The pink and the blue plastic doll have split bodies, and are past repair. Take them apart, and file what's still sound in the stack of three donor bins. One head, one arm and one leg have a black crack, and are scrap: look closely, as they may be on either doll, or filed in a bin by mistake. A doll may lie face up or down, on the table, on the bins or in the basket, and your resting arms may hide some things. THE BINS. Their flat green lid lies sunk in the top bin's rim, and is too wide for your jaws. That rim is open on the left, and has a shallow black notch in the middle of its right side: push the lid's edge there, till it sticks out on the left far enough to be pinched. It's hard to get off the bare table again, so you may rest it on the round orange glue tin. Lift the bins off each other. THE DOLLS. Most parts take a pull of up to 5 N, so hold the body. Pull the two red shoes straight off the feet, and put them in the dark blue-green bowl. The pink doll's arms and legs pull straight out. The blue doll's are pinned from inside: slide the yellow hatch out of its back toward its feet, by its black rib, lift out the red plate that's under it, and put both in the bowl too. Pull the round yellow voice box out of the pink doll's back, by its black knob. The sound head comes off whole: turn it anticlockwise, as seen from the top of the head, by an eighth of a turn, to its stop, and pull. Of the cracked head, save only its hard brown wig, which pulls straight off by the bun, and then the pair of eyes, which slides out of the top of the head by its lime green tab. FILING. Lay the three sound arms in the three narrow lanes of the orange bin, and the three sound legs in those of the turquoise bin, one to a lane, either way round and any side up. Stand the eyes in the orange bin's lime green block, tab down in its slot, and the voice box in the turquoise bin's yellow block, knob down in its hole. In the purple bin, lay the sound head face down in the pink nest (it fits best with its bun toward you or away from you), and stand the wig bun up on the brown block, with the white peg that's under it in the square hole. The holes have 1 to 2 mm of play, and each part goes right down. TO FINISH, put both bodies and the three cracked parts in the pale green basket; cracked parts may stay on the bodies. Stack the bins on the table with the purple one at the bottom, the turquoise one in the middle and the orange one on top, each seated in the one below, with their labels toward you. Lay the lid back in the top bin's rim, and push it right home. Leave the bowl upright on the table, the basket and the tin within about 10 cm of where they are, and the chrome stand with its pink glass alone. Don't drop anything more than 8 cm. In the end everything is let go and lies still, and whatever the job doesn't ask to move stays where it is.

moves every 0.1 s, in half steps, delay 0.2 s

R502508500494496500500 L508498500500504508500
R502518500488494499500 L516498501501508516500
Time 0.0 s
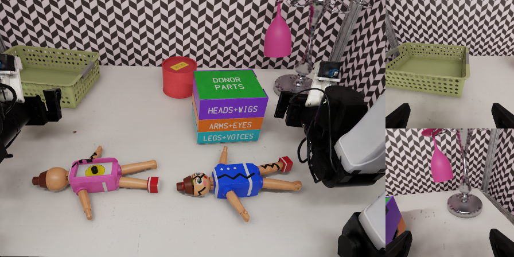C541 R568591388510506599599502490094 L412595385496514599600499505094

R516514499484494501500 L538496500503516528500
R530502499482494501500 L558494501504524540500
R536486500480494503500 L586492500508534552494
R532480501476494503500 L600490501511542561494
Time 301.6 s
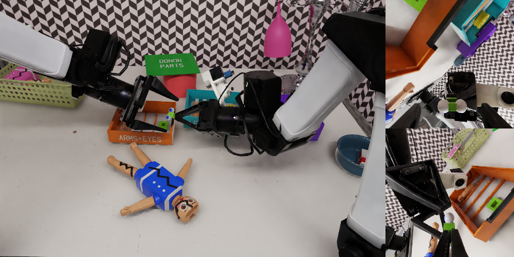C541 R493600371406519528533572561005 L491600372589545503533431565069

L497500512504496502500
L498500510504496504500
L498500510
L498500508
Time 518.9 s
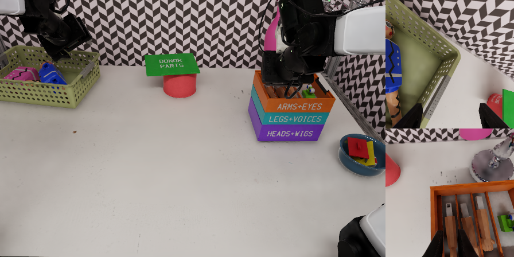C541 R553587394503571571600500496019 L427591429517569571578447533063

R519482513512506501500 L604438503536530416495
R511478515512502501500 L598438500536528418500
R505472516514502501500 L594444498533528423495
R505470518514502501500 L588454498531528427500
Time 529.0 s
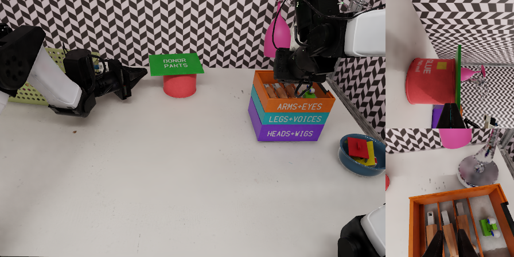C541 R558585396506567574600501491019 L468604431576502565501400503000

L498504500498500500530
L498508500496500500519
L498508500
L498508500
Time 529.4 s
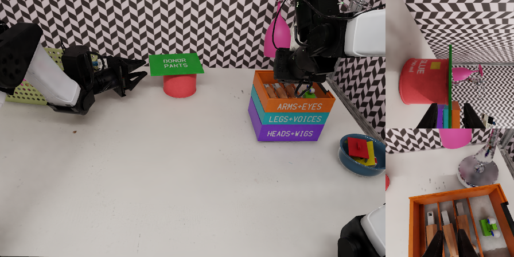C541 R558585396506567574600501491019 L468602431576501565500400502030

L498508500
L500508500
L500508500
L500508500
L500508500
L500506498
L500506500
L500504500
hold
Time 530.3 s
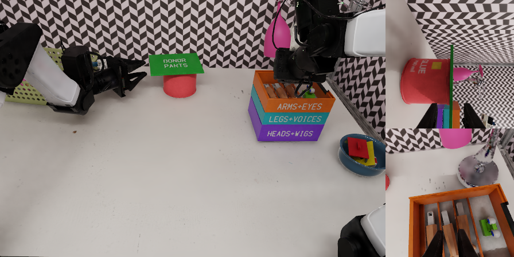C541 R558585396506567574600501491019 L467603431576502565500400503030

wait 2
L504502502
L506502504
L514502509
L521500515
L527498519500500500494
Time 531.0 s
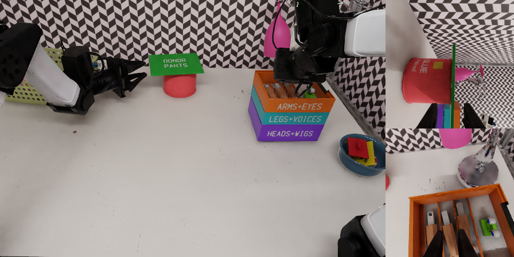C541 R558585396506567574600501491019 L467603431576503565500400504030

L531502521500500500494
L535510520498502500494
L537520518
L531528515
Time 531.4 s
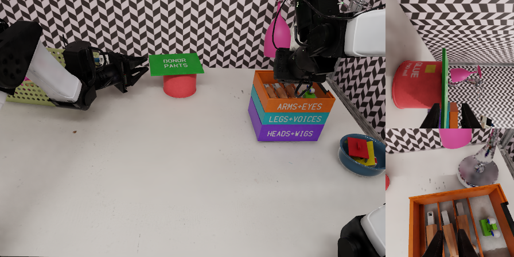C541 R558585396506567574600501491019 L470599433577501564500400501023

L525534513
L518538511494500502500
L514536509
L512538507
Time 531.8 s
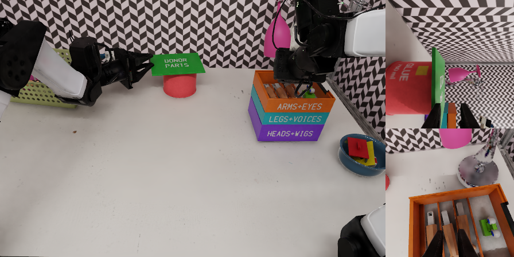C541 R558585396506567574600501491019 L473597435577500564500400501022

L512536505
L512536505
L512536505
L510534504
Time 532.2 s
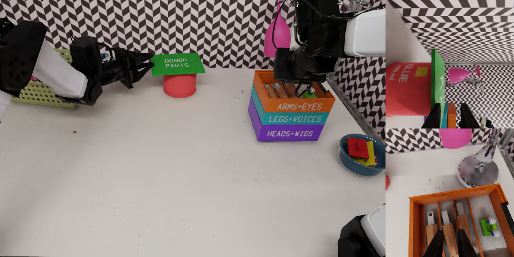C541 R558585396506567574600501491019 L473598435577500564500400501022

L508524500
L506512500
L504502500
hold
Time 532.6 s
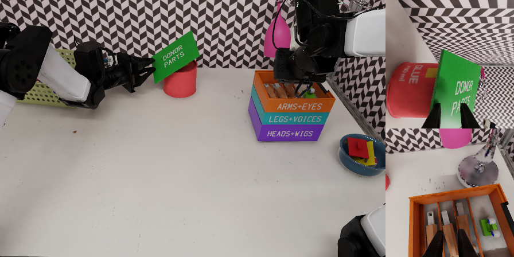C541 R558585396506567574600501491019 L474602436577502564500400503022

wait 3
L500496500
L500494500
L500490500502500500500
L500486500
L500482500504500498500
L500478498
L500472498
L500468498506500498500
L500464500508500498500
L500460500508500498500
L500456500508500498500
L500450500510500498500
L500450498510500498500
L500448500510500498500
L500448500510500496500
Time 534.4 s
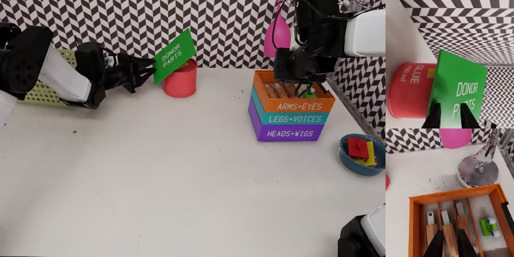C541 R558585396506567574600501491019 L474602436577502564501400503022

L500448498510500496500
L500448498510500496500
L500448498510500496500
L500450498510500498500
L498456500508500498500
L498472500
L496494500
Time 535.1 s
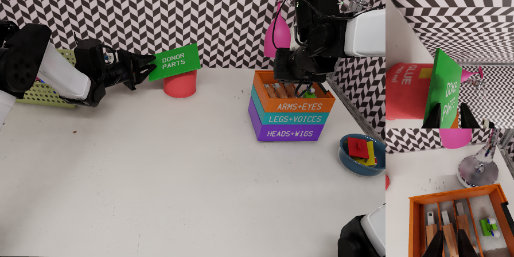C541 R558585396506567574600501491019 L474597436577500564500400499022

L496510500
L498510500
L498510500
L498510500
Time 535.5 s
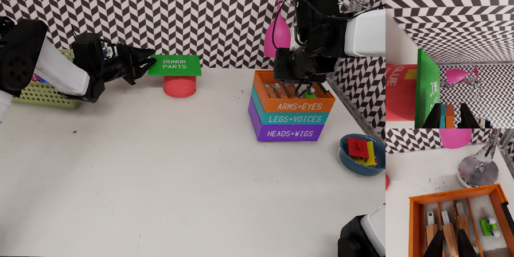C541 R558585396506567574600501491019 L474595436577499564500400498022

L498510500
L498510500
L498510500
L498508500
L498508500
L498510500
L498508500
L498508500
L500508500
L500508500
L500508500
L500508500
L500508500
L496506496
L492508494498498500500
L483504485496496500500
L477496481496496500500
L471482479496494500500
L465460482500494500500
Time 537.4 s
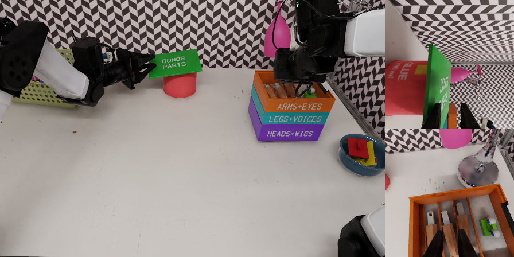C541 R558585396506567574600501491019 L474601433577503564501400504022

L465444484504494500500
L467442486506494500500
L478462491504496500511
L486480497502496500511
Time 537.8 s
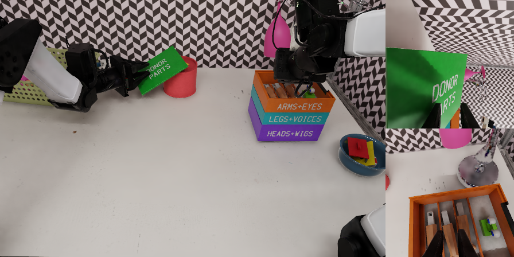C541 R558585396506567574600501491019 L469601429575506566501400508022

L494494502500498500516
L494500504498498500510
L494502504498498500509
L494506504498498500505
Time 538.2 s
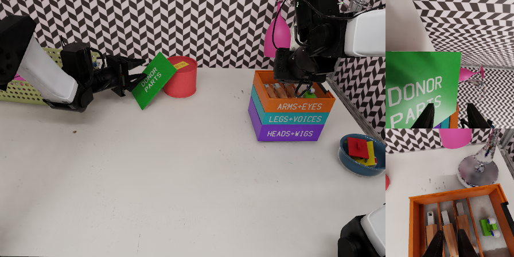C541 R558585396506567574600501491019 L468601428575506566501400508042

L494506504
L494506504
L494506504
L494506504
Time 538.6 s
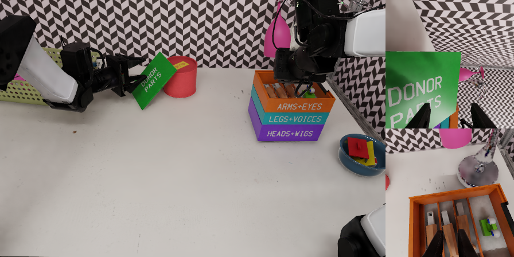C541 R558585396506567574600501491019 L468601428575506566501400509046

L496506504
L496506504
L498506502
hold
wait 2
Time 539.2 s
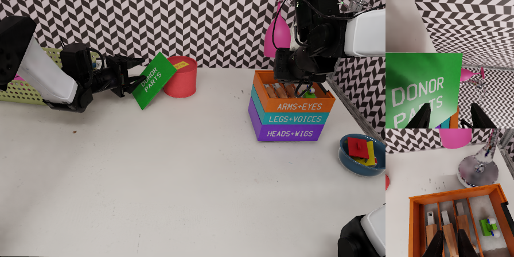C541 R558585396506567574600501491019 L467602429574507566501400509046

hold
R500496496496500500500 L500492500
R502494492492500498500 L500486500502500500500
R500472494494500500500 L500470500506500500500
R498446502500500502500 L500456500508500498500
R483432511506498508500 L500440500512500499500
R471432515507496514500 L500424500516500499500
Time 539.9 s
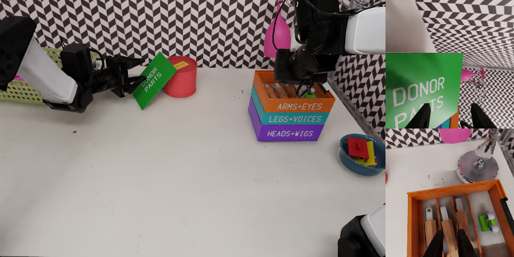C541 R558584395506570571600500491019 L467602429574507566501400509046

R445450516507490524500 L500410500518500499500
R419462520505486532500 L500394500522500497500
R391482523504480538508 L500388498522500497500
R376492530504476544508 L500390496524502497500
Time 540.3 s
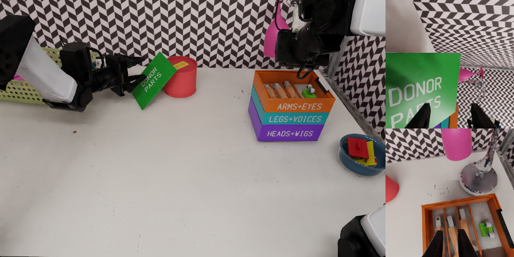C541 R554575397500566575600507493019 L467599429574505567501400507046

R370506534504476546510 L501400486520502497500
R368508540506476550506 L501410476518504499500
R366504542508476550508 L500420456514506499500
R366506540510474552506 L499428440512508499500
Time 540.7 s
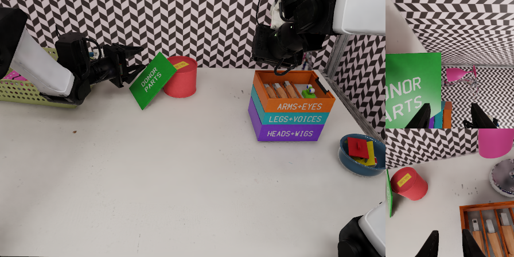C541 R536577400480565574597525505032 L467592428574502567500400502046

R368512538508474550509 L500434422510510498505
R368518534508474550506 L500430414510512498505
R373530530506474548509 L500426408512512499505
R375538526506474546506 L502424406512514499500
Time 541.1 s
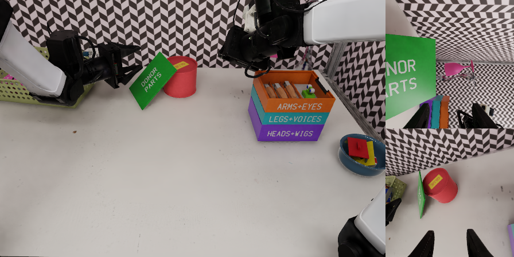C541 R518580406458556572588545516042 L466589418576504565500400506050

R383546525506476544509 L502428404512514499500
R387550523506476542506 L502434404512514499500
R401560518504478538505 L500438402510514498506
R411568514503480532500 L500440402510514498506
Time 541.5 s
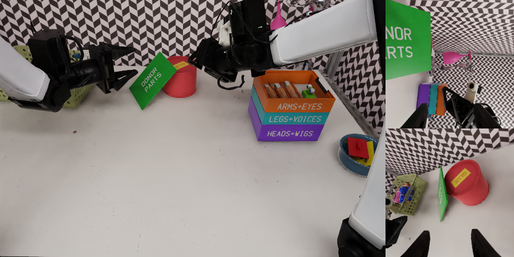C541 R501590409442546567576560525053 L466584404579504561500400506053

R434568507503484524500 L500442406510514498505
R452566502501488518500 L500446410508512500500
R468546499501492514500 L501454424506510500500
R478532499502494510500 L501462432506510500500
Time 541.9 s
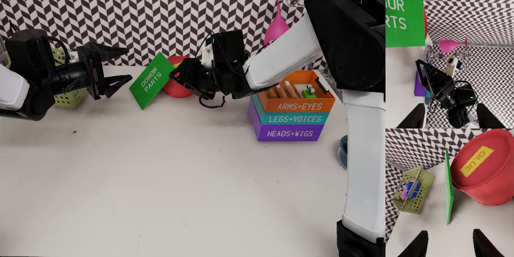C541 R491602411433541562568568528055 L465579391582503558500400505060

R484518497502494508500 L502472450504508500500
R486514495502494506500 L504482462504508500500
R486516493500494504500 L503484474504506500500
R488520491498494504500 L503484480504504500500
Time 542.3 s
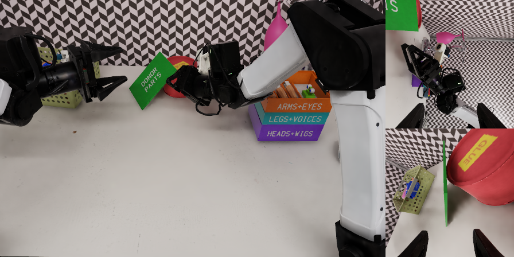C541 R490604412432537563565570530055 L465576384583502556500400504060

R488524491496494502500 L503480482504504500500
R490524492496494502500 L503478484506504500500
R492522492496494502500 L503478484506504500500
R494514494 L503480484506504500500
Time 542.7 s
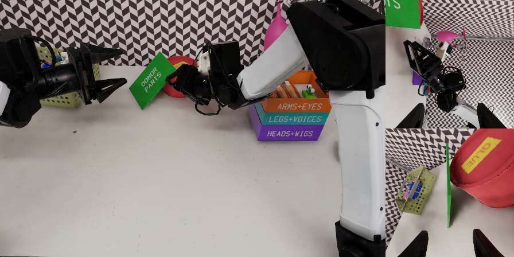C541 R489605412431537562565570531055 L465576383583503556500400505060

R496502498 L503482486506504500500
R498496500 L502490492
hold
hold
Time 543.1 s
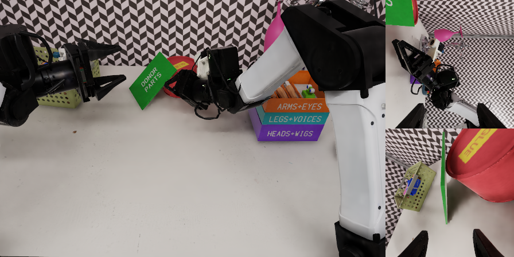C541 R488607411429537560563571531055 L465573381584501554500400502060

hold
hold
hold
R498500502
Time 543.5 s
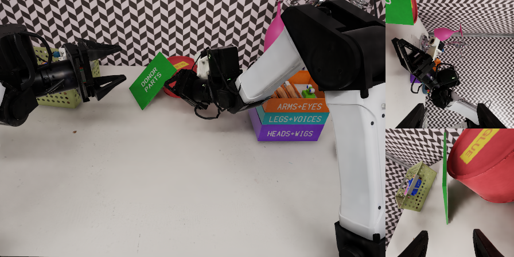C541 R488607411429537560563571531055 L465573381584501554500400502060

R496500504
R492502508
R487504511
R485504515
R483498521
R483492523502502502500
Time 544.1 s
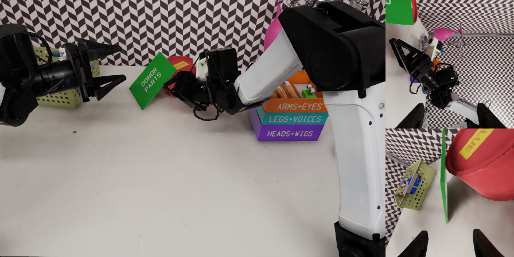C541 R487609410429538559563571531055 L465573381584501554500400502060

R483492525
R485496523
R485500521502502502500
R485502521
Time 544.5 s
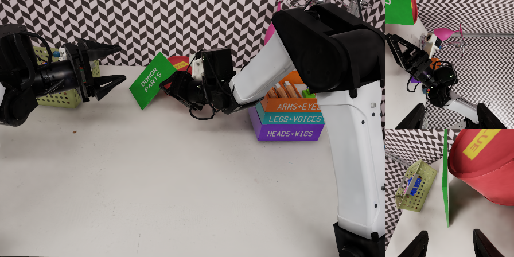C541 R484608412428536559562572532055 L465573381584501554500400502060

R485500521
R485496523
R485492523502502502500
R485494525
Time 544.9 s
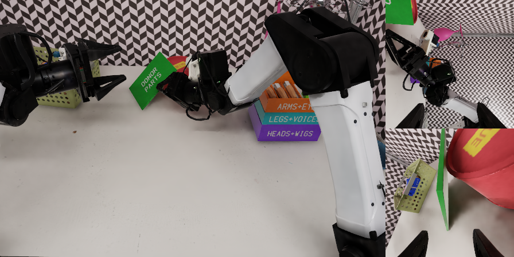C541 R482610414427536558561572532055 L465573381584501554500400502060

R485498523
R485500521500502500500
R485504519
R485504521500502500500
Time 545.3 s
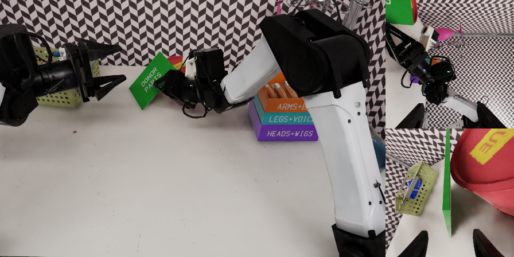C541 R479610416427535558560573533055 L465573381584501554500400502060

R485504521
R489504518
R491502516
R495500514
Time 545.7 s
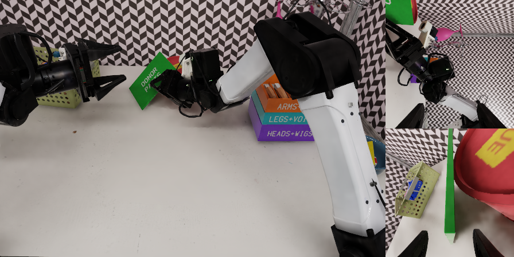C541 R477611418426534558560573533055 L465573381584501554500400502060

R497500512
R499502512
R502502510
R502502510
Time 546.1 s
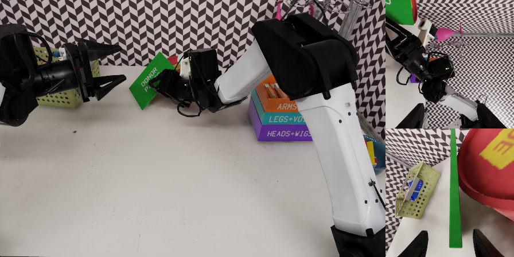C541 R476611418426534558559573534055 L465573381584501554500400502060

R502502510
R502502510
R502502506
R502502504
hold
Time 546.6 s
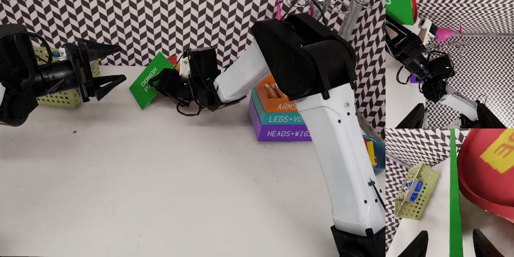C541 R476611419426534558560573533055 L465573381584501554500400502060

hold
hold
hold
R500498500502498502460
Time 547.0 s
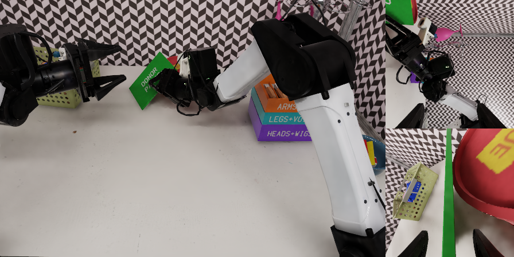C541 R476611419427535559561573532055 L465573381584501554500400502060

R500498500502498502460
R500498500502498502464
R500496502502500502484
R500494502
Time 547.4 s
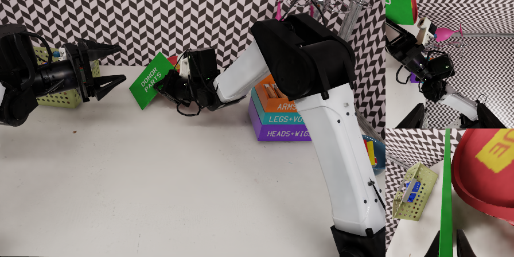C541 R476612419427535559561573532003 L465573381584501554500400502060

R500496502
R500496502
R500496500
R500496500
R500496500
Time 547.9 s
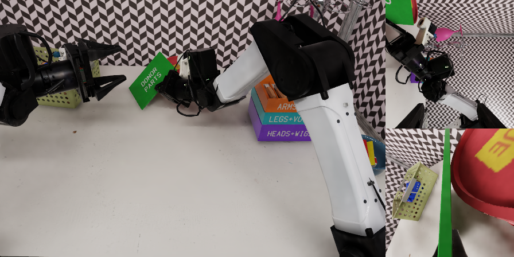C541 R476611419427535559560573532004 L465574381584502554500400502060

hold
hold
R500494498
R498488498
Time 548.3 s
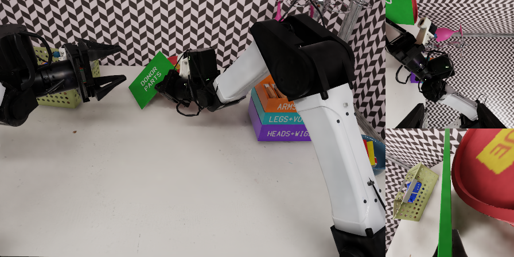C541 R476611419427534559560573532004 L465574381584502554500400502060

R496476496504498502497
R494464496506498502497
R492450496508498504497
R490438494510496504497
R486424491512496507497
R484410491514496509497
R491404486516496509497
R499402482516496509497
R515412473512498511497
R530422463510498510497
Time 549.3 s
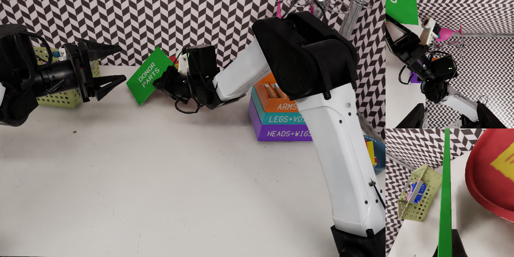C541 R475605419426531559558573535004 L465574381584502554500400502060

R544428454505502512497
R550424446503504516497
R558414447501510522497
R562406447501514528497
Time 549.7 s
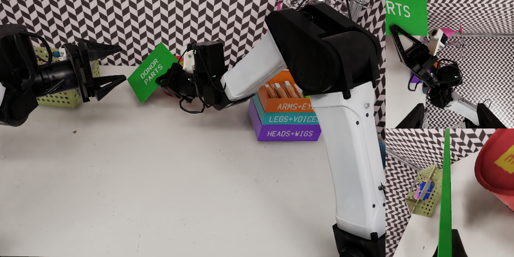C541 R480602411425530559557575534004 L465574381584502554500400502060

R563402445498518534497
R561406445496524538497
R557410445492530546497
R552412446488536549497
